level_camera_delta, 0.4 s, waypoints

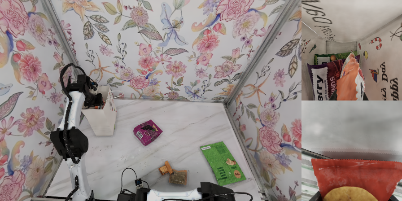R -22 813 67, 1 100 -1, 94 -1 33, 67. L -317 635 575, 15 89 43, 98 -18 4, 26. Camera 834, 0 72 69, 100 0 0

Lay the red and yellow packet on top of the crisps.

R500500500500500500498 L501498500501500500497
